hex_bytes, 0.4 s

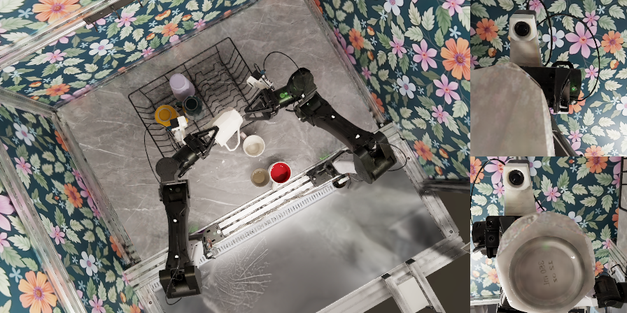R 42 932 187, -90 1 -43, 4 100 -6, 91. L -64 892 127, 72 3 69, -5 -100 9, 7. Camera 1216, 0 100 5, 100 0 0

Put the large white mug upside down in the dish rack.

80C803A0A7EB80F81F0AF800800800800800800FFF
